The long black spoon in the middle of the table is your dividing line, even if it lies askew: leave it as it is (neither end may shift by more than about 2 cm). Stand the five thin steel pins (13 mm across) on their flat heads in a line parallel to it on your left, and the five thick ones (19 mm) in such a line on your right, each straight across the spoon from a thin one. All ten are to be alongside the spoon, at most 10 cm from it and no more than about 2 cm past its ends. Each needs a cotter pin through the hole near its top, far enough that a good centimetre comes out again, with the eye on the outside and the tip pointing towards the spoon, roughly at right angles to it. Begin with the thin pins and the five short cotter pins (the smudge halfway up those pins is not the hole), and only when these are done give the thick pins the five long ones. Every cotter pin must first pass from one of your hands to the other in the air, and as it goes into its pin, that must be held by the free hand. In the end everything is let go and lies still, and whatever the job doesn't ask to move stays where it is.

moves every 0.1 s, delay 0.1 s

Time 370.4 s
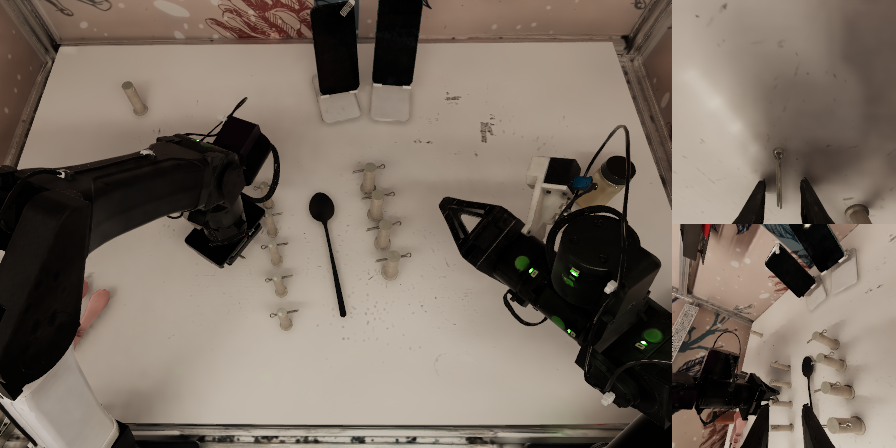C563 R536628319446531578559580509024 L463674324493600506556499583024

L499503498
L499503498
L499503498
L499503498
L499502498
L499502498
L499502498
L499502498
L499502498499500500476
L499502498499500500476
L500502499500500500491
L500502499
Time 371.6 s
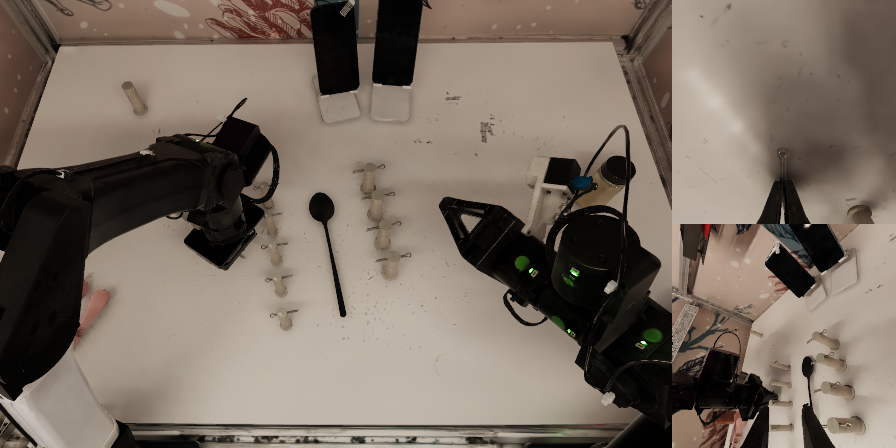C563 R536628319446531578559580509024 L462674324493600505556500583003

L500502499
L500502499
L500502499
L500502499
L500495500
L501488501
L501473501
L501458502
L510442505503515497498
L518431506505529494498
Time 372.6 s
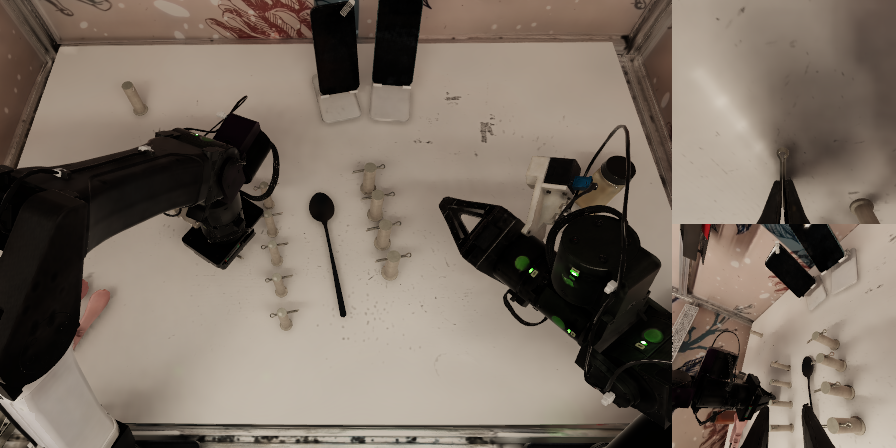C563 R536628319446531578559580509024 L462671323492600503557502582003

L527438504507547492498
L533451502507559492498
L537466498508567493498
L539471500510571493498
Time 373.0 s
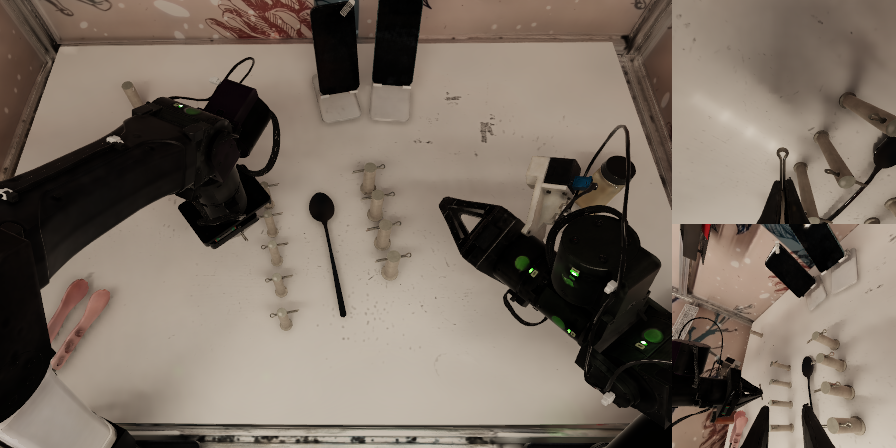C563 R536628319446531578559580509024 L468658325501600509584495554003

L541469504515572492498
L542466507518573490498
L544464509522573489498
L545465509524573489498
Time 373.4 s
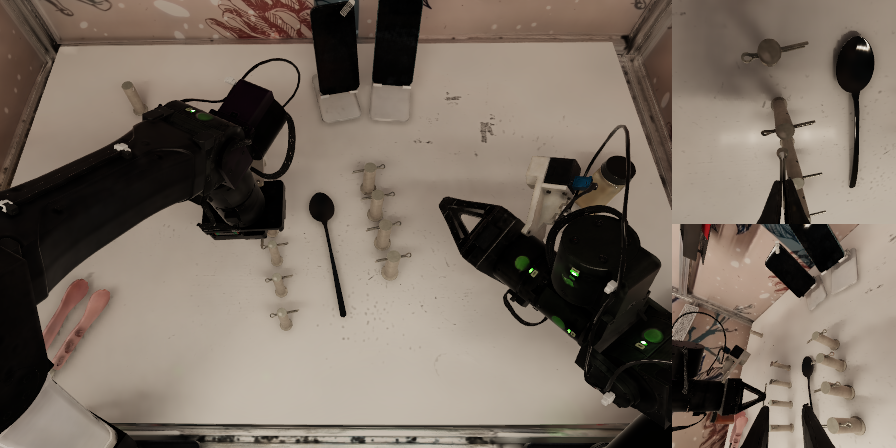C563 R536628319446531578559580509024 L477655323513599509599488490003

L546464509526572489498
L547464509528572489498
L548462509531571489498
L549460510533570488498
